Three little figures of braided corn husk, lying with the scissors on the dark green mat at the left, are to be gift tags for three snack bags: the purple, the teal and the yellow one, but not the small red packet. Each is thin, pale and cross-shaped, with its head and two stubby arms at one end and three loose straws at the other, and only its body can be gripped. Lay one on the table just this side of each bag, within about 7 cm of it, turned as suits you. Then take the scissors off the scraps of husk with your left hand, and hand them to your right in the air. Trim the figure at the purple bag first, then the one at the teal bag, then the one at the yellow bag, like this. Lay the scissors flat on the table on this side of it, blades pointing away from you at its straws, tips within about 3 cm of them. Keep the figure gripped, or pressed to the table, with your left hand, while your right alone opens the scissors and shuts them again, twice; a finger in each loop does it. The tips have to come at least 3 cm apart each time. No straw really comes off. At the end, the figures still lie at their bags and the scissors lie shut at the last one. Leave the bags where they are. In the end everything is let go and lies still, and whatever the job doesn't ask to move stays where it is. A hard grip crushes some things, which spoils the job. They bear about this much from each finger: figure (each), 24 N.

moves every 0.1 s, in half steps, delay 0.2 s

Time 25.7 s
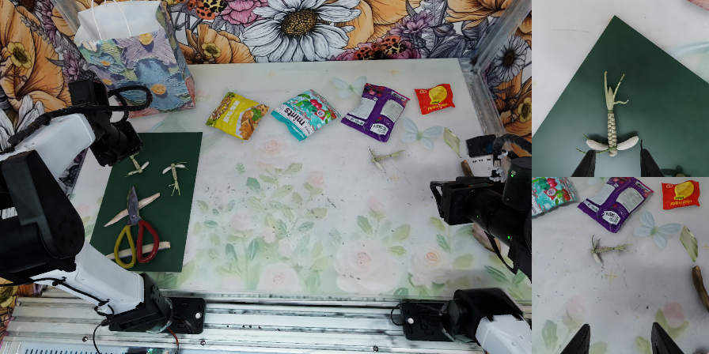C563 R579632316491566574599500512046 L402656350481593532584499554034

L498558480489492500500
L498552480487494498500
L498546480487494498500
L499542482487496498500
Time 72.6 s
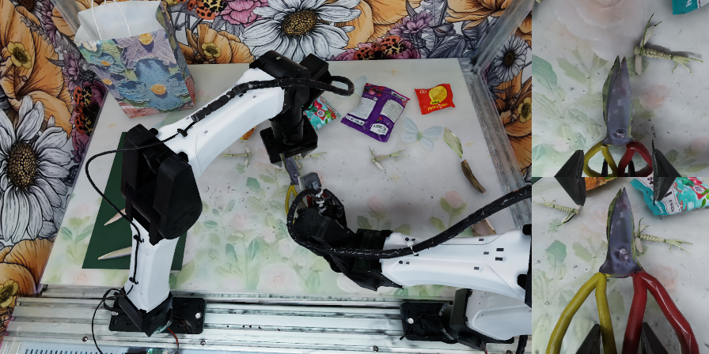C563 R514656318474555579594497533030 L505644335507600499595494531052

R586496492494516494490 L551508510510536488500
R592504489493518493490 L556506515513538485500
R588506488493516493490 L552504517513536485500
R591506488492518491490 L558504517515538483500
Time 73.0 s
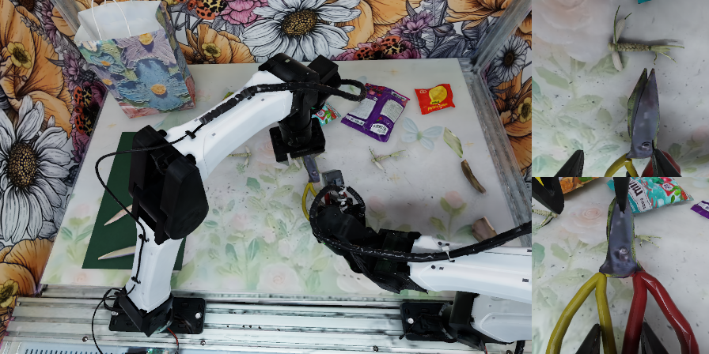C563 R524653317478556580596499527030 L510645336509600501598491516052

R595506487492518491490 L560504517517540483500
R588510488492516491490 L556502518517536483500
R592514484490516493490 L562502518517538483482
R592518481489514491490 L565502521519540482482
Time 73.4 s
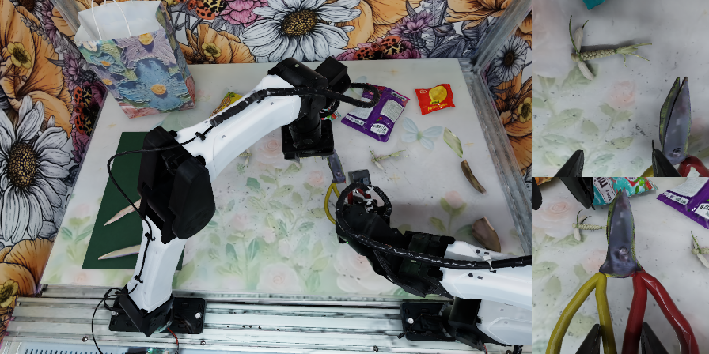C563 R535652316485558580598499520030 L516647337514599503599486500052

R582520482489512491490 L559502521517536483491
R584520481487512493490 L565504518519540482500
R588524479486512491490 L572504520523544481500
R570522480489508491490 L560498517520536483500
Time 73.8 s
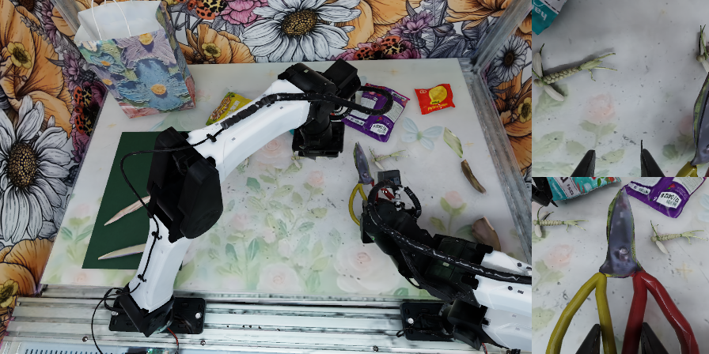C563 R550652315493561579600499509030 L523649339521597507596480480035

R564522480489506491490 L566498520522538482500
R561524480487504493490 L572498523525542479500
R570524480487506493490 L583500526529548478500
R565522482490504493490 L587502525532552478500
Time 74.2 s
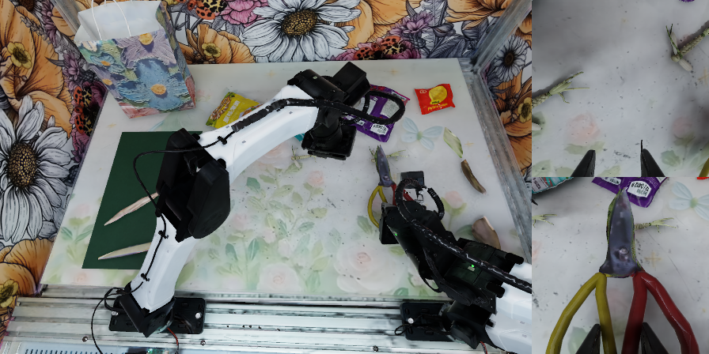C563 R561653313499563577600499502030 L531651341528595510590477462035

R551526481490498493490 L591500523533552480500
R543530484490494493490 L593498525534552478500
R531534489490490493490 L591496526536552477500
R521534493493490493490 L591494526536552477500
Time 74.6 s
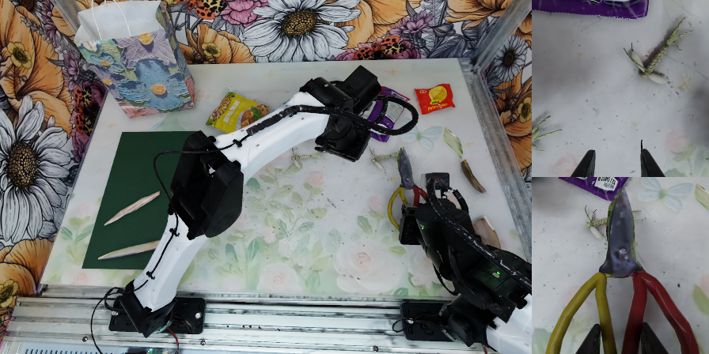C563 R572655312504564576600499495030 L541654344537592513577478440035

R511536497494488494490 L590496525537552478500
R506530503499490499490 L590496525539550477500
R500522511504492502490 L580502517537548478500
R497518514506492503490 L570504516534542481500
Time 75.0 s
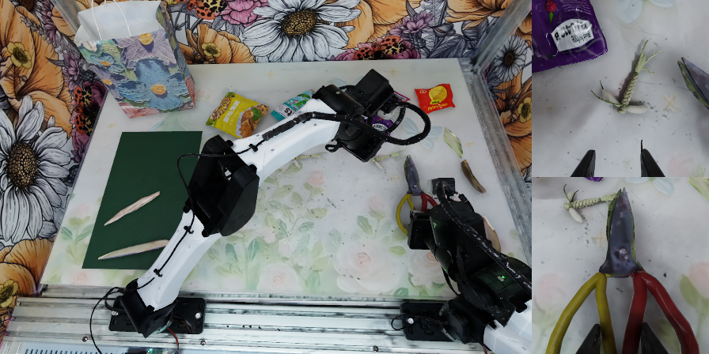C563 R577660311506568573600496496030 L551657347546587516559483421035

R494510514504492502490 L555496514527532482500
R494508514507494502490 L546498514524528482500
R493504515507494502490 L542498512524526482500
R494508514507496502490 L538504511523524484500
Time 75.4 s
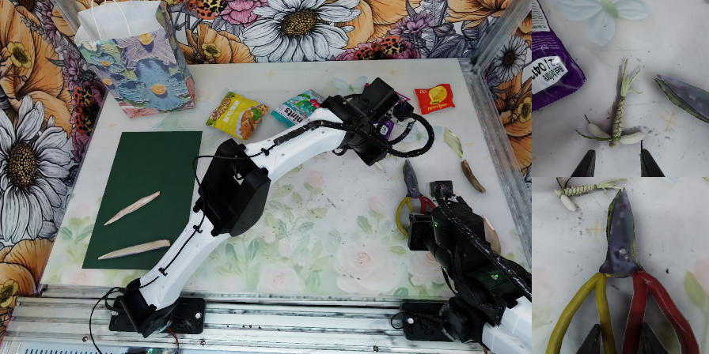C563 R578664311505569572600496497030 L558661349552583517545490411035

R495504513506496500490 L530508505516518488500
R495504513507496502490 L524508502513516488500
R497502511507498502490 L523510501512514489500
R498504510504498502490 L518514499510514490500
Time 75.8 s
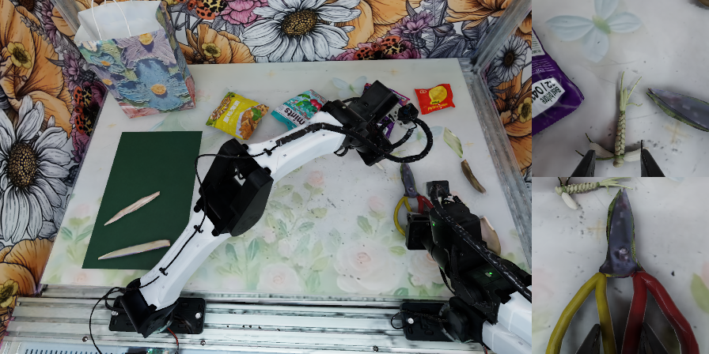C563 R577665312504568573600496499030 L561662351557579519536497407035

R497506508 L520506500510512488500
R497504508 L521504502510512488500
R497502508506498500490 L518500502509510489500
R497498508507498502490 L520490503507508490500
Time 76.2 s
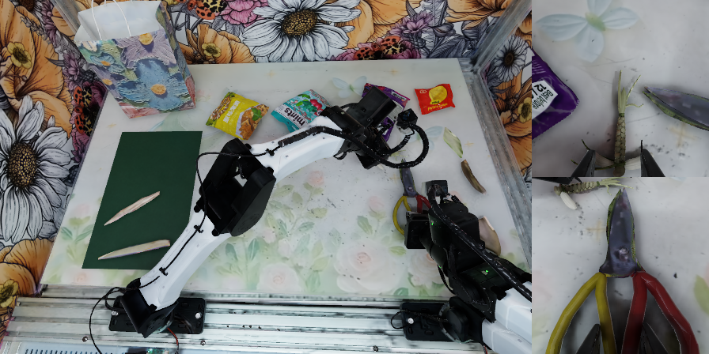C563 R577667313504568573600496498030 L561666350559579519532499405035

R497498506507498502490 L517490503504506490500
R498498504 L516492502504506490500
R498498504 L516492502504506490500
R498498504 L514492500503504492500
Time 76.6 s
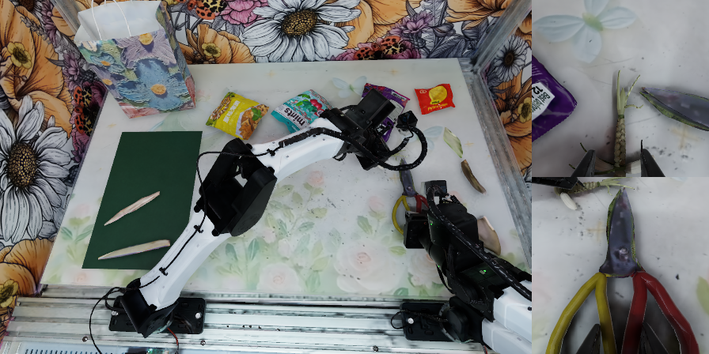C563 R577667313504568574600496498030 L562666351560578519531500405035

R498498504 L511496500502504493500
L507498499
hold
hold
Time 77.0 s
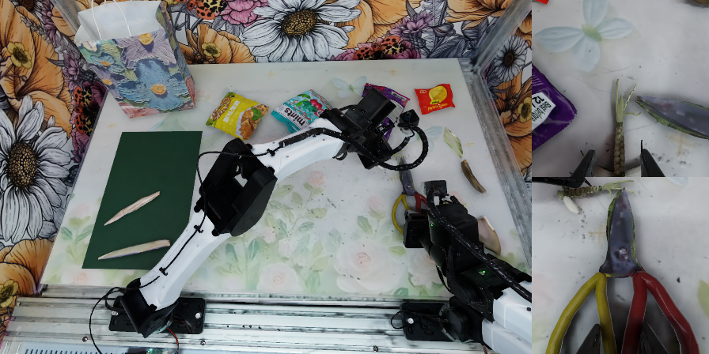C563 R577667314503566575600496499030 L563665351563576519529500404035

L499504499
hold
hold
hold
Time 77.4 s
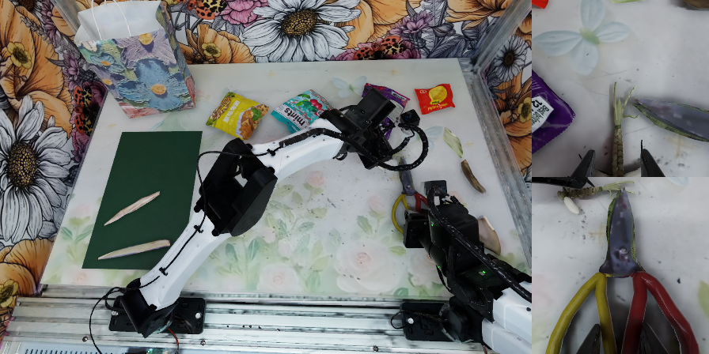C563 R577667314503566575600497499030 L564665351563575519528500404035

hold
R503502500497500500507 L499514501
R504502502 L499526501
R503504503 L499536501
R500504503 L500538500
R497502503 L501526501
L503516503
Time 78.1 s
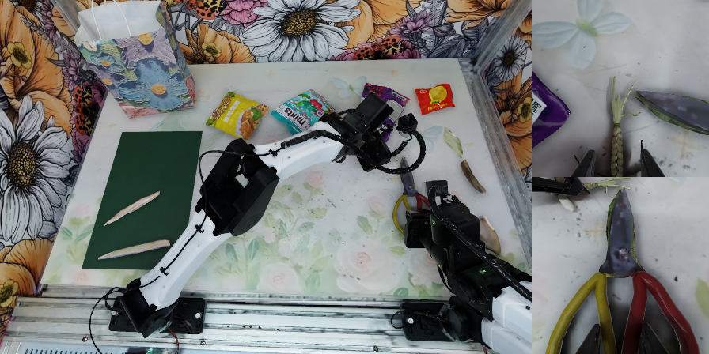C563 R578668314503567574600496499030 L563669350563576518529500404035

L504510504
L501518501
L501518501
L499518499
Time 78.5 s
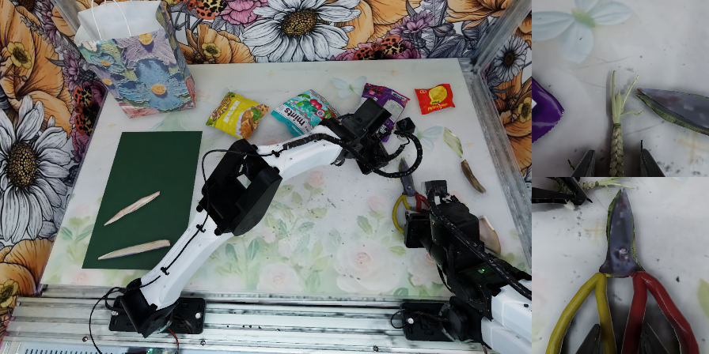C563 R578668314503567574600497499030 L564671351563575519528500404035

L497516497
L496516498
L494514497
L494514497498500504495
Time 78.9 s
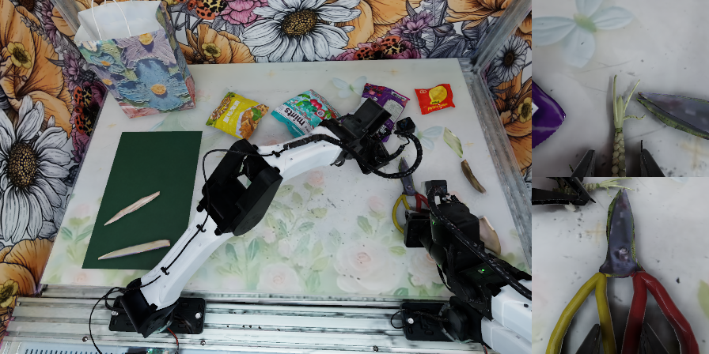C563 R577668314503567574600497499030 L564671351564574520528501404035

L494512497498502504495
L494512497498500504494
L494512497498500504494
L496512496497500503494
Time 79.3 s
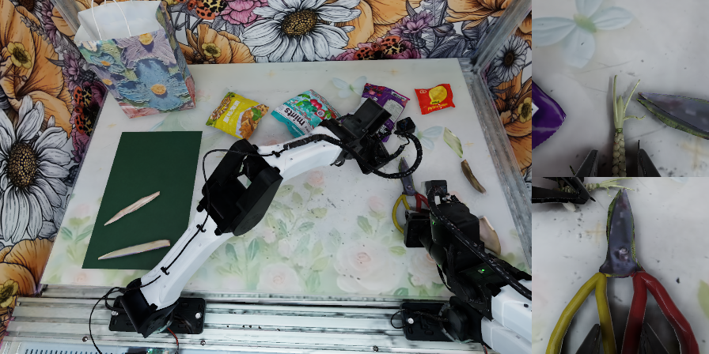C563 R577668314503567574600497499031 L564671351564574520528501404029

L494512497497500503494
L494510497497500503494
L496510496497500503494
L494508494496500504494
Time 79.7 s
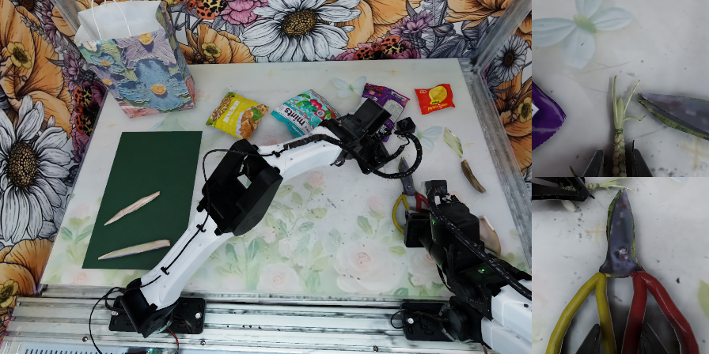C563 R577668314503567574600497499031 L564671351565574520528501404021

L494504494496500504494
L494504494496500504494
L494504494
L494504494
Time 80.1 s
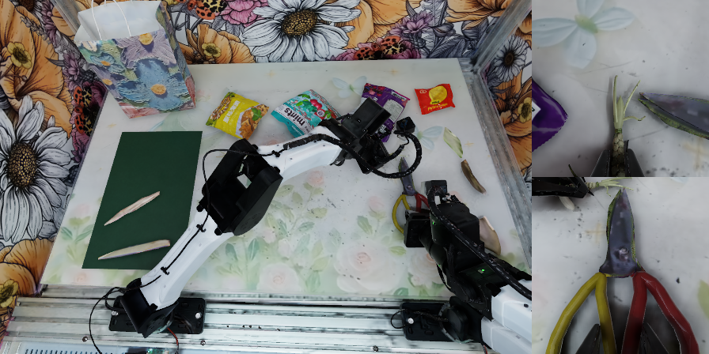C563 R577668314503567574600497499031 L564671352565574520528501404012

L496504493
L497504494
L497504494
L499504496
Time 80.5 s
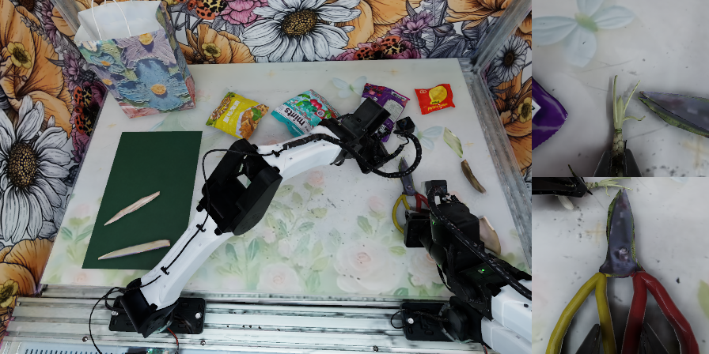C563 R577668314503567574600497499031 L564671351564574519528501404010

L499504496
L499504496
L497504497
L499504499
L499504499
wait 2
R500500500500500500514
R501500501500500500512
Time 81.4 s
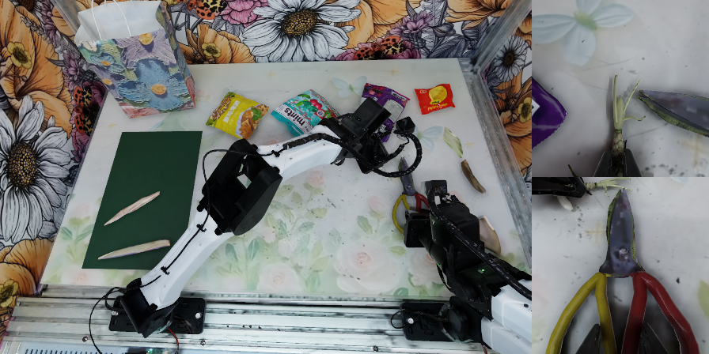C563 R577668314503567574600497499031 L564671351564575519528501404010

R500500500500500500508
hold
R502504496
R503504497
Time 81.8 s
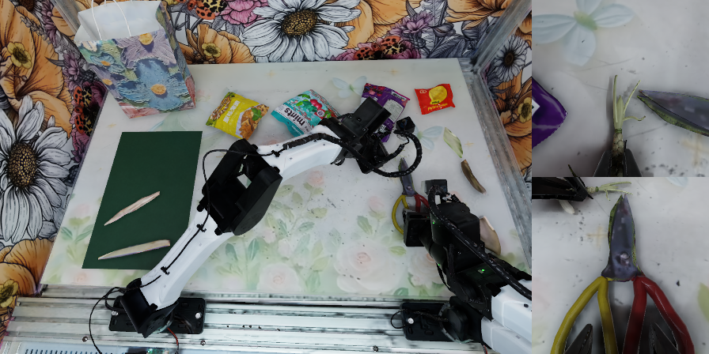C563 R577667314503566575600497499042 L564671351564575519528501404010

R502510496
R502514496
R501516499
R500500500
R500500500
R502502496
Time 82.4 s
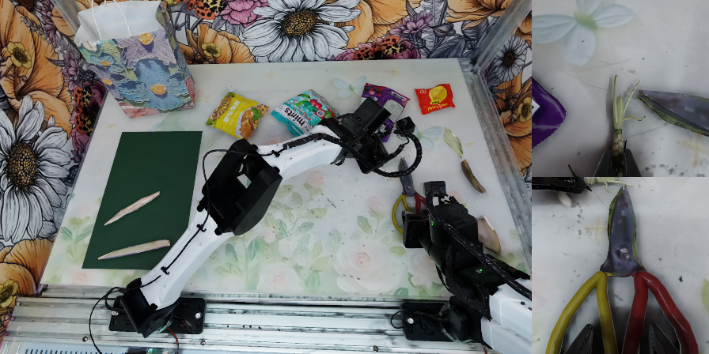C563 R577669314503567574600496500042 L564671351564575519528501404010

R503504494
R503504494
R503502500496500498500
R504502504494500497500
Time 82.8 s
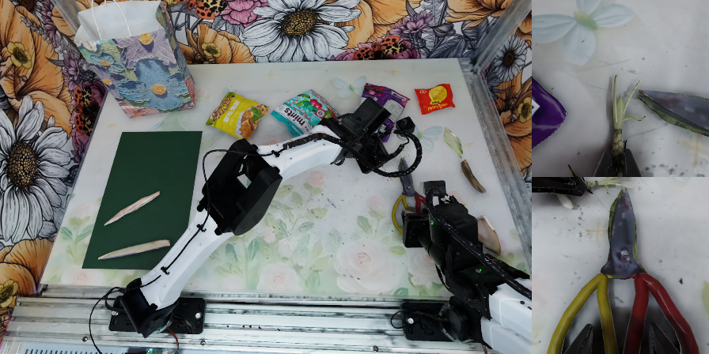C563 R577668314503566575600497500042 L564671351564575519528501404010

R504500504494500497500
R502494514
R501494518
R501494518
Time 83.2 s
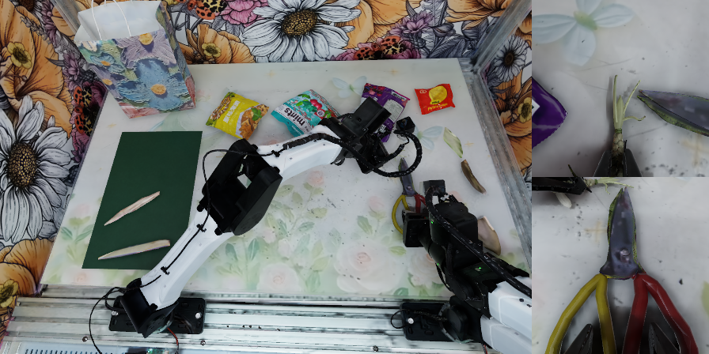C563 R577669315503567574600496500042 L564671351564575519528501404010

R500494514
R501494507
hold
hold
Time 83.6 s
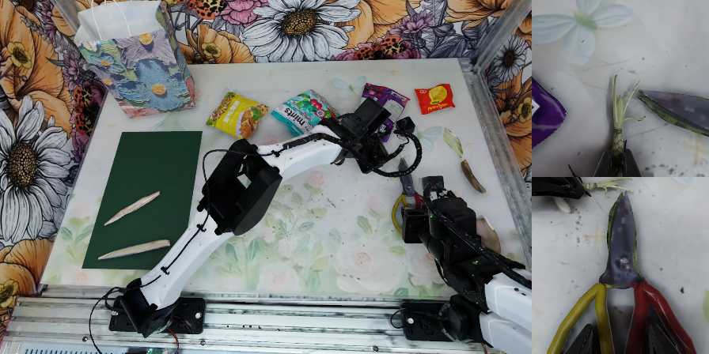C563 R577669317503568574600496500042 L564671351564575519528501404010

R501498501497502500540
R501498501497502500540
R501500501497500500531
R501500499499500501512
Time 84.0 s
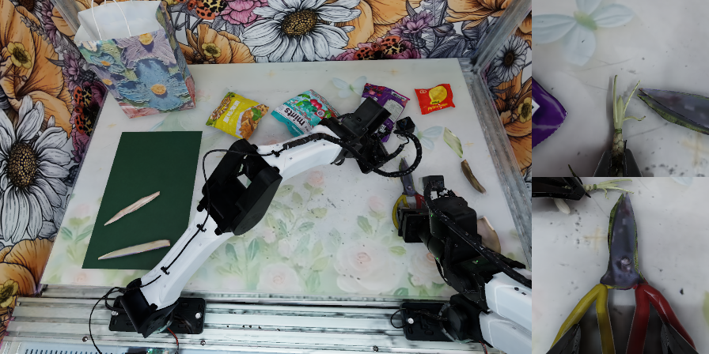C563 R578669317503568574600496500071 L564671351564575519528501404010

R500500500500500500506
hold
hold
hold
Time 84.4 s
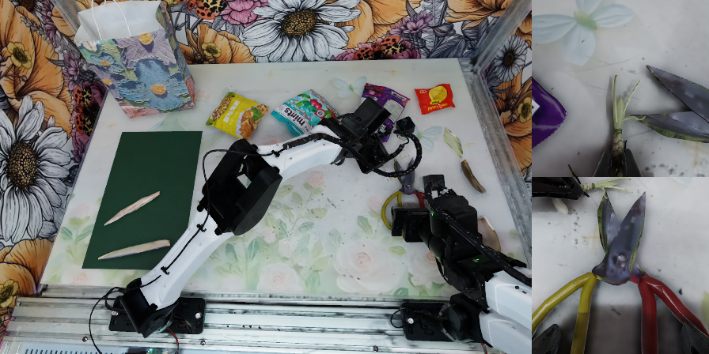C563 R578669317503568573600496500091 L564671351564575519528500404010

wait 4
R503500500500502500460
R503500500500502500460
R501500501500500500460
R500500500500500500460
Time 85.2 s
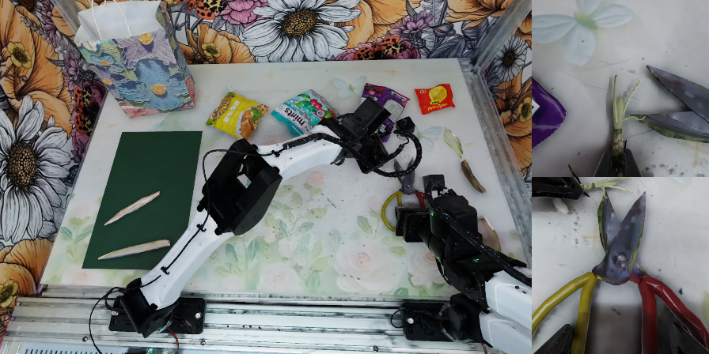C563 R578669317503568573600496500074 L564671351564575519528500404010

R499498501500500500460
R499498501501500501470
R500498500501500501470
R499498501500500500470
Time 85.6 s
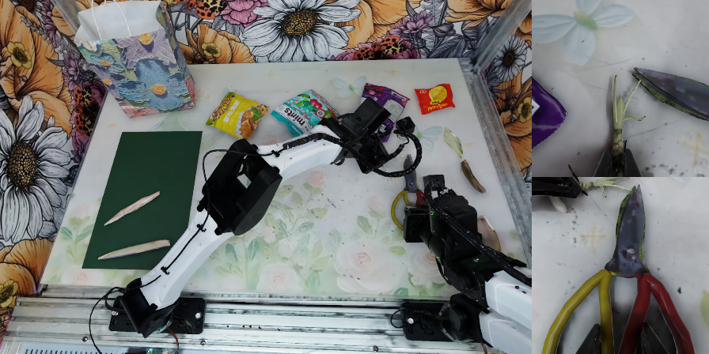C563 R578669317504569573600496499030 L564671351564575519528500404010

R498498507500500500514 L500498497
R500498511501500499513 L500494497
R500498517501500499511 L501494499
R497496520 L501494499
R500496514 L501494499
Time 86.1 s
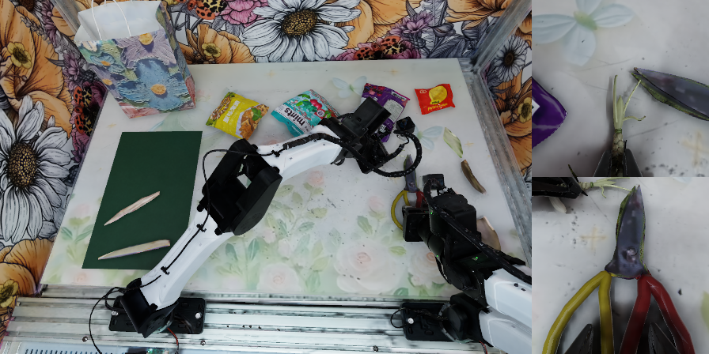C563 R578669317504569572600495499042 L564671351564575519528500404010

R501498507 L501494499
R503500503501500501540 L500494500
R501500501501500501540 L501494499
R501500501501498501532 L500494500
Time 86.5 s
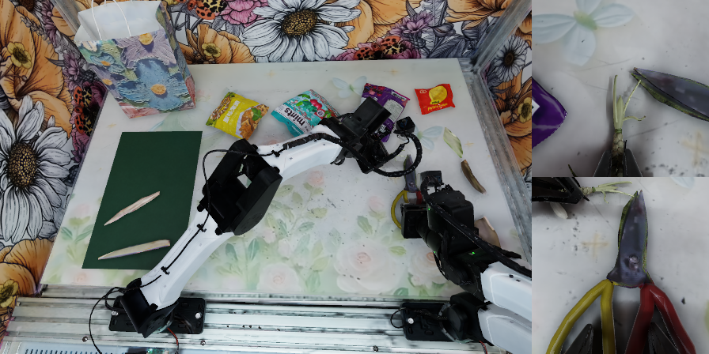C563 R578669319504569573600495499051 L564671351564575519528500404010

R500502500500498500512 L500494500
R500502500500500500506 L500494500
L500494500
L500494500
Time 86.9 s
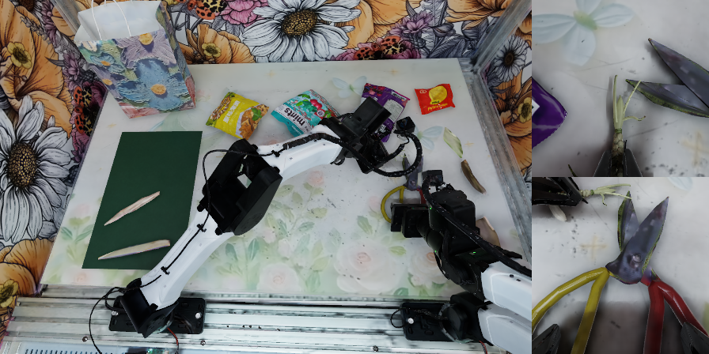C563 R578668319504568573600495499092 L564671351564575519528500404010

L500494500
L500494500
L500494500
L500494500
L500494500
L500494500
L500494500
L500496500
L500494500
L500496500
L500494500
L500496500
L500496500
L500496500
L500496500
L500496500
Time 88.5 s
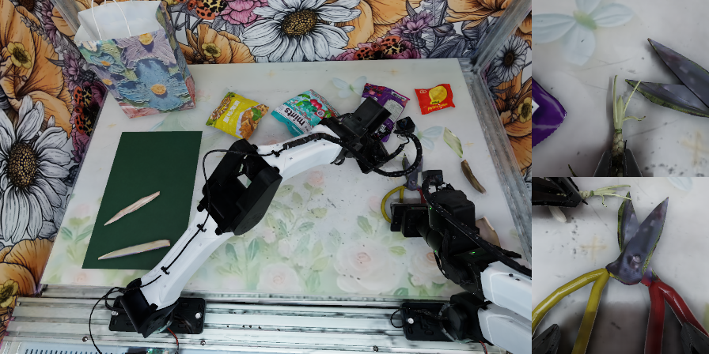C563 R578668319504568573600495499092 L564671351564575519528500404010

hold
L500496500
L500496500
L500496500
L500496500
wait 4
L501496501
R501500499500500500460 L501496501
R501500499500500500460
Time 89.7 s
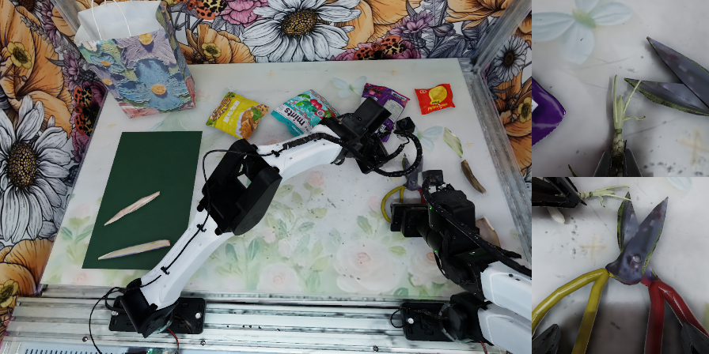C563 R578668319504568573600495499092 L563671351563575518528500404010

R499500499500498500466
R496500501499496501486
R496500501499498501493
R494498500
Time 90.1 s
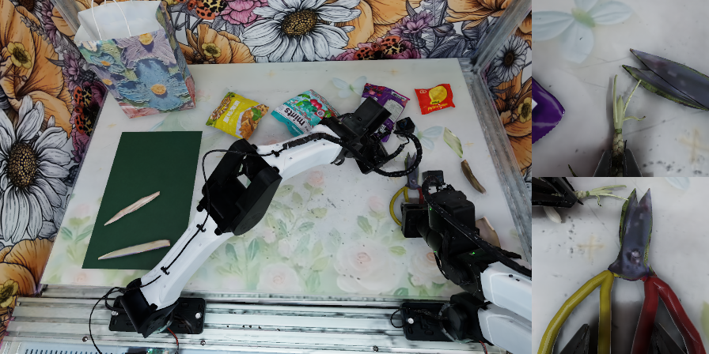C563 R578669319505568573600495498044 L563671351563575518528500404010

R494498500
R496498501
R494502497
R495504491
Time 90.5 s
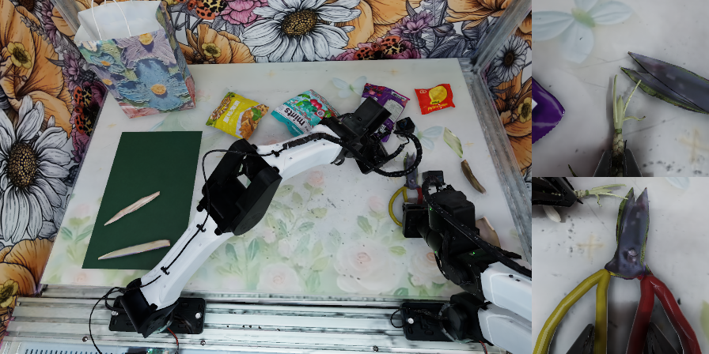C563 R578669319505568573600495498040 L563671351563575518528500404010

R497504491
R499504487
R498504483
R497502489
